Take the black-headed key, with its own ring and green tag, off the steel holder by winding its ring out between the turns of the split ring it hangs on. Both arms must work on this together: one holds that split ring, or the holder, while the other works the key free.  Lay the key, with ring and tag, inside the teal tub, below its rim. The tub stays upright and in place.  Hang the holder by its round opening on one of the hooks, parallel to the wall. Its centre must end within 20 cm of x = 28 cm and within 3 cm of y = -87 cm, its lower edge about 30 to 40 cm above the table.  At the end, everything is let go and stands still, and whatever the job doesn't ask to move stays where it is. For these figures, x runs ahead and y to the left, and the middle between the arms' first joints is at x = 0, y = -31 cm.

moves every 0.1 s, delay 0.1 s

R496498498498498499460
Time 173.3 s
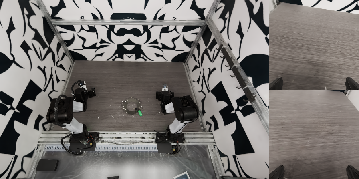C558 R569733390523546586597481485093 L406729393494544589599491511093

R493496496496496498460
R483489491492491496461
R474480488490486495481
R467478486487482494490
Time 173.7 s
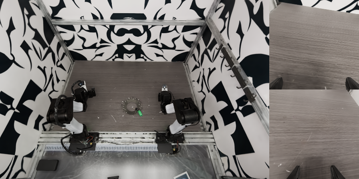C558 R567732388520551584597478490041 L406729393494544589599491511093

R467481484484481492500
R467490480480481491500
R468495476478480490500
R469496475478480490500
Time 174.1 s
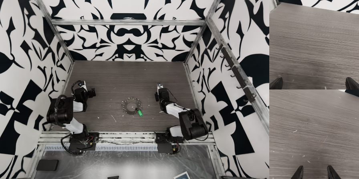C558 R557724385508559580595472511036 L406729393494544589599491511093

R470495475478481490500
R470495475479481490500
R470495474480481491500
R471497473480481491500
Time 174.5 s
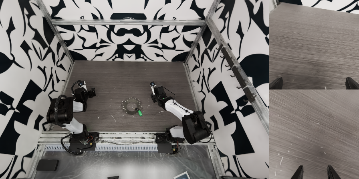C558 R546722379499573568588468535036 L406729393494544589599491511093

R471500473480481491500
R471503473480480490500
R472505473480480490500
R473504473480481490500
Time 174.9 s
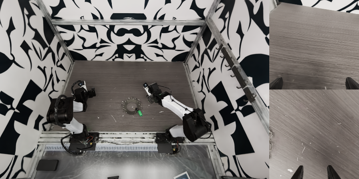C558 R536721373493584554576470557036 L406729393494544589599491511093

R472503474480481490500
R472502474480481491500
R473503472480481490500
R475504471480481490500
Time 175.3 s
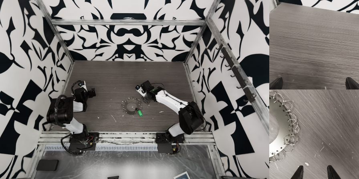C558 R526721368492593537561475575036 L406729393494544589599491511093

R475504470480480490500
R477504471480481491500
R481503473482483491500
R486503476484486492500
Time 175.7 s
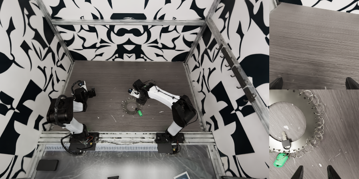C558 R516723363494598520544484589036 L406729393494544589599491511093

R494502480488491494500
R496502482489492495500
R496501483490493495500
R494500485490493495500
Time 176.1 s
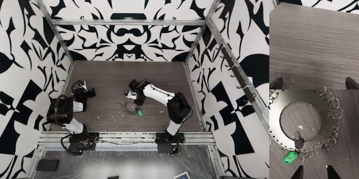C558 R512724359497599511534491593036 L406729393494544589599491511093

R494501485491493495500
R496501486491493496500
R496501485491493495500
R496501486491494495500
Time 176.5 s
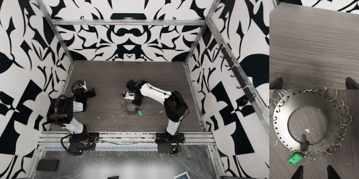C558 R509724358498600506529495596036 L406729393494544589599491511093

R498500487493495496500
R501499488494497497500
R504499489494498497500
R504499490495498497500
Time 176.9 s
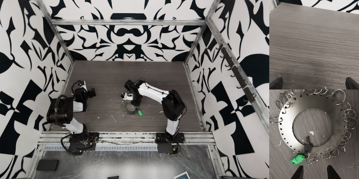C558 R507725357499600503525497597036 L406729393494544589599491511093

R503498491495498498500
R503498492495498498500
R502499493496499498500
R502500495497499498500
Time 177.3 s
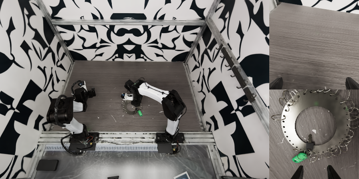C558 R507724356500600501524499597036 L406729393494544589599491511093

R502501496
R501500498
hold
hold
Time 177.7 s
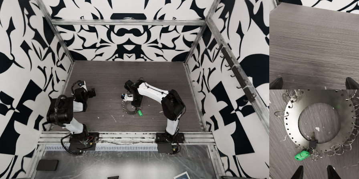C558 R508724354502600498524501597036 L406729393494544589599491511093

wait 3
R500514498501502500491
R500525495501504500491
R501528494500505500495
R502529496500505500500
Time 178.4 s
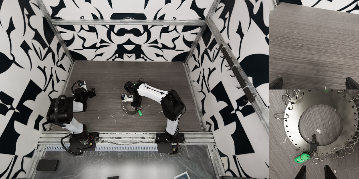C558 R508727353502600498524501597028 L406729393494544589599491511093

R500526501501505501500
R500525501501504501500
R501523500501504500500
R501519500501504500500
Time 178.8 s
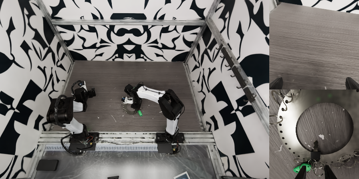C558 R508734353502600498526501596028 L406729393494544589599491511093

R501515499501503500500
R502514499
R503514499
R504515498
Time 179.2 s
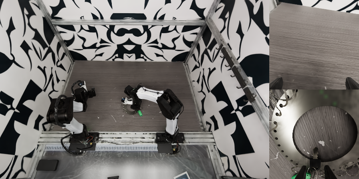C558 R507737353501600499527501596028 L406729393494544589599491511093

R504516498
R505513498
R506511497
R506508497
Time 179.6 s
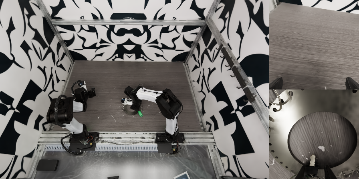C558 R507740353500600499528501596028 L406729393494544589599491511093

R506508497
R506508497
R506508497
R506508497
R506508497
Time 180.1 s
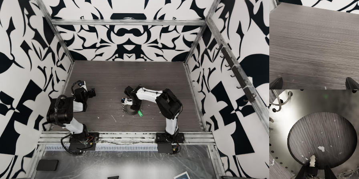C558 R507740353500600499528500596028 L406729393494544589599491511093

R506508496
R506508496
R505503496
R503498495
R502498495
R502498495
R502499496
R503501498
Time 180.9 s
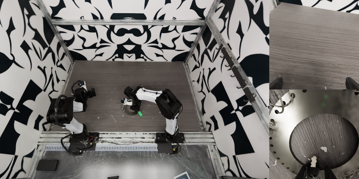C558 R506740352500600499528501596028 L406729393494544589599491511093

R503502499
R503503499
R503503499
R503503499
R503502499
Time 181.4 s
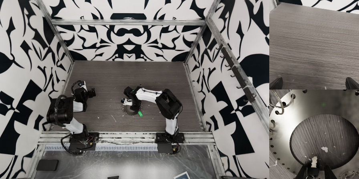C558 R506740352501600499528501596028 L406729393494544589599491511093

R503502499
R503502499
R503502499
R503502499
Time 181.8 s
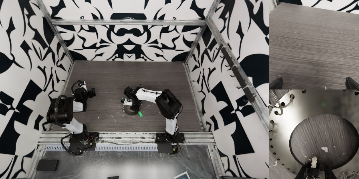C558 R506740352501600499529501596028 L406729393494544589599491511093

R502502500
R502501500
hold
hold
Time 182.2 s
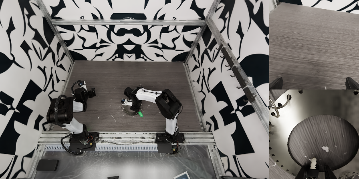C558 R507740352501600499529501596028 L406729393494544589599491511093

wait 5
R501499498
R503499496
R502499496
R502499496
R502500496
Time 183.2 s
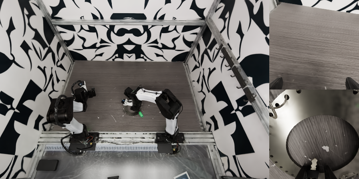C558 R507741352502600499529500596028 L406729393494544589599491511093

R502501496
R502501496500500500472
R502501496499500500472
R502501498500501500483
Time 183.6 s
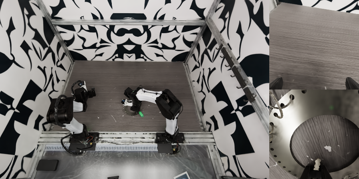C558 R507741351501600499529501596018 L406729393494544589599491511093

R502501499500501500483
R502501499500501500483
R502501499
R502501499
R502501499
R503501499
R503501499
R503501499
R502501499
R502501499
R502501499
R502501499
R502496499501500502490 L500500500500500500460
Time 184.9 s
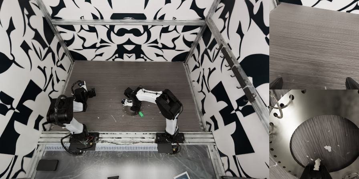C558 R507741351501600499529501596018 L406729393494544589599491511093

R501491500501500505490 L500500500500500500460
R500482501503500509490 L500500500500500500460
R498473501503500513490 L500500500500500500470
R494461504505500519490 L504497501500503500480
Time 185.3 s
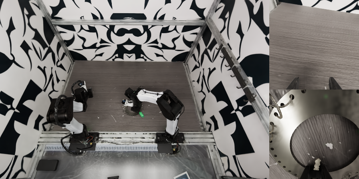C558 R508740350499600500529501596018 L406729393494544589599491511037

R490452507507500524490 L509494503501506500494
R488451507508499527490 L521486506501513499500
R486452507508498528490 L532476509503520499500
R485455507508498528490 L540468510504525499500
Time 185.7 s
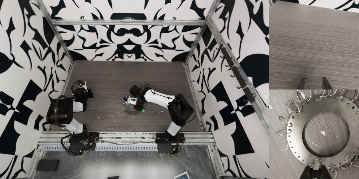C558 R509729351482598505531500595018 L409728392499545589599490507024

R483455507508497529490 L545465510505528499500
R483455508509497529490 L547468504504529499500
R482454508510497530490 L547471500503530499500
R481454509510497530490 L548470495503530499500
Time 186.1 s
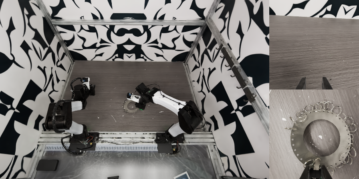C558 R508720352461592511532502595018 L420719395521540589598488482024

R481453509511497531490 L548468493504530499500
R481451510511497531490 L548466489504531499500
R481449510512497532490 L546465486505531499500
R480446510513497532490 L545465483505530498500
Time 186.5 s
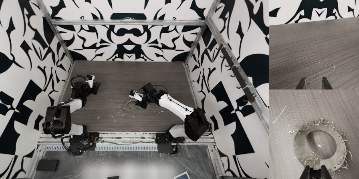C558 R506713353443580517532503595018 L433710394545537581589488457024

R480445510513497533490 L545465479505530498500
R480443511513497533490 L545464476505530497500
R481440512514497533490 L543462474506530497500
R480437512513493532490 L541460471506530497500
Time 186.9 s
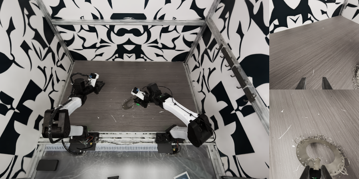C558 R504705355426564522533505594018 L445701389566532568574488434024

R480434511513490532490 L540460469506530497500
R479431513512486531490 L538458467507530496500
R479433512511484530490 L537458465507530496500
R477434513511483529490 L536456463508530496500
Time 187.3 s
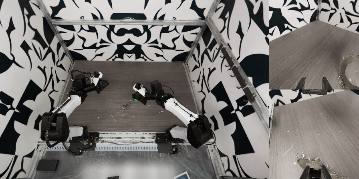C558 R500696358413544521528508596018 L456690382582526550554491416024

R476427515513482530490 L536454462509529496500
R476420516515482531490 L537454463510529496500
R483429511515486525490 L526467472507521497500
R485429509516486525490 L526468474507521497500
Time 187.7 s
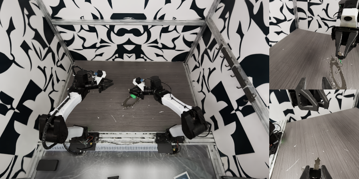C558 R494687364404525511515514598018 L467677373594520529530498405024

R489437505515488521490 L527481480503519498500
R491444506514490518490 L531486484501519499500
R495451503513492514490 L529494488499517500500
R498455501513494512490 L522499492498514500500
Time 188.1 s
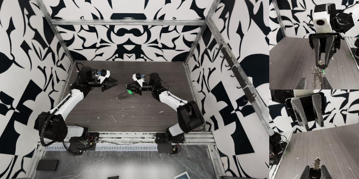C558 R490680367401511504506513599017 L476671369598517514513502401024

R499459501513495510490 L516498492498511500500
R500463501512496509490 L513497493499509499500
R501466501512497507490 L511497494499508499500
R501468501511498507490 L511498495499507499500
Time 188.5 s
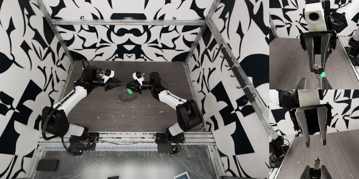C558 R489677367400507501502512599017 L481672368598518505505500400024

R502469501511498506490 L511498496499507499500
R502470501511498506490 L511497496500507499500
R502471501511498506490 L510496496500507499500
R501474501510499505490 L507495496500506499500
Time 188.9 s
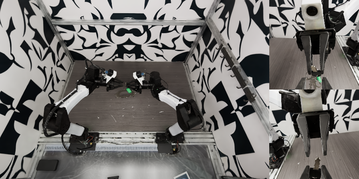C558 R489674367400505501501510600017 L484673368598519501502499400024

R501482499507499504490 L504495496500505499500
R501490499504500502490 L503495495500504499500
R501495499 L502495495500504499500
R501497500 L502495495500504499500
